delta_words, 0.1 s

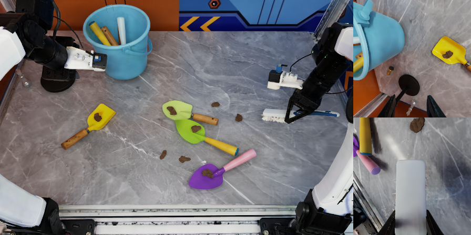R 324 630 418, -34 91 -26, 51 41 76, 32. L -265 518 493, 12 88 46, -8 47 -88, 41. Camera 720, 0 84 55, 100 0 0

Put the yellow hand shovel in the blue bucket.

R tipaway 0 close 32 L left 6 down 37 near 35 tipnear 4 ccw 12 tipright 19 open 8
